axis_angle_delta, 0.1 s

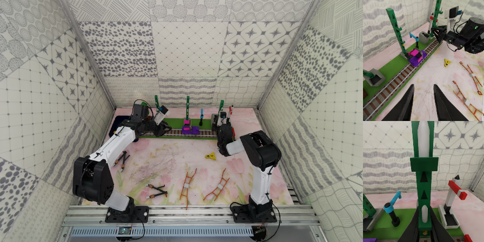R 509 -194 147, 100 -5 -5, -5 -100 2, 16. L 372 119 227, 42 -70 -58, -80 -59 12, 38. Camera -135 44 878, 64 0 -76, 0 -100 0

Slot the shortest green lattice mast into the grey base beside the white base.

right position: 1.0 0.0 0.9; rotation: 0.19 -0.96 0.20 2.6; gripper: 0.0
left rotation: -0.15 0.70 -0.70 0.1; gripper: 3.8
